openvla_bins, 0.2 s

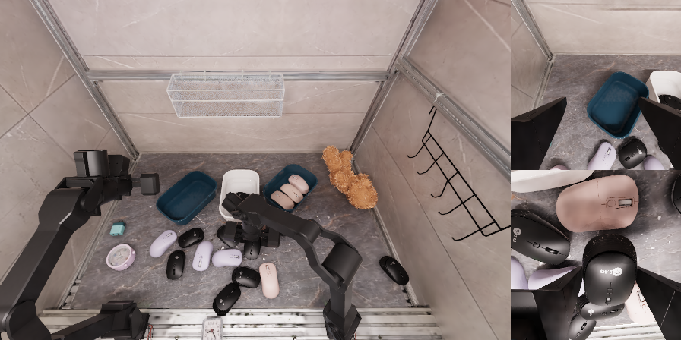R -11 260 749, 0 65 76, 99 12 -10, 56. L -366 30 655, 0 -15 99, 100 -1 0, 86. Camera 803, 0 -65 -76

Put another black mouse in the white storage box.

128 124 123 128 128 128 135 128 128 128 128 128 128 255
